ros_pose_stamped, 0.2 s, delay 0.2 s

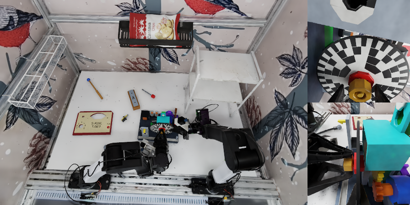R 263 -102 85, 5 94 -34, 100 -5 1, 3. L 242 -53 85, 100 -6 -3, 4 22 97, 42. Camera -108 -19 932, 54 2 -84, 4 -100 0
right_pose: {position: {x: 0.2629, y: -0.1023, z: 0.0852}, orientation: {x: -0.592, y: -0.565, z: -0.420, w: 0.393}}
right_gripper: {position: 0.0027}
left_pose: {position: {x: 0.2420, y: -0.0527, z: 0.0852}, orientation: {x: 0.464, y: 0.546, z: 0.416, w: 0.559}}
left_gripper: {position: 0.0423}

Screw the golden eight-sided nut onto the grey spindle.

right_gripper: {position: 0.0000}
left_pose: {position: {x: 0.2391, y: -0.0507, z: 0.0861}, orientation: {x: 0.456, y: 0.552, z: 0.409, w: 0.566}}
left_gripper: {position: 0.0420}
